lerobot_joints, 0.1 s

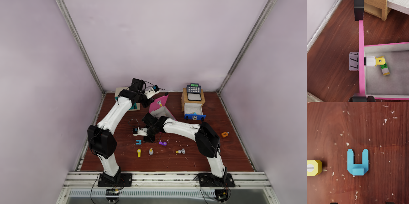R joints 58 119 93 -38 -15 -32, 238 135 70, 0 50 -87, 100 1 0, 45. L joints -21 102 102 -46 19 37, 428 80 251, 47 -54 -69, -85 -48 -21, 12. Camera -112 59 873, 64 1 -77, 0 -100 -2
{"right_j1.pos": 58.1, "right_j2.pos": 119.2, "right_j3.pos": 93.3, "right_j4.pos": -38.3, "right_j5.pos": -15.5, "right_j6.pos": -31.6, "right_grip.pos": 47, "left_j1.pos": -21.1, "left_j2.pos": 102.2, "left_j3.pos": 101.7, "left_j4.pos": -46.4, "left_j5.pos": 19.4, "left_j6.pos": 37.0, "left_grip.pos": 12}

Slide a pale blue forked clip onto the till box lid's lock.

{"right_j1.pos": 59.2, "right_j2.pos": 122.2, "right_j3.pos": 93.5, "right_j4.pos": -34.1, "right_j5.pos": -15.1, "right_j6.pos": -30.6, "right_grip.pos": 48, "left_j1.pos": -21.1, "left_j2.pos": 102.2, "left_j3.pos": 101.7, "left_j4.pos": -46.4, "left_j5.pos": 19.4, "left_j6.pos": 37.0, "left_grip.pos": 0}
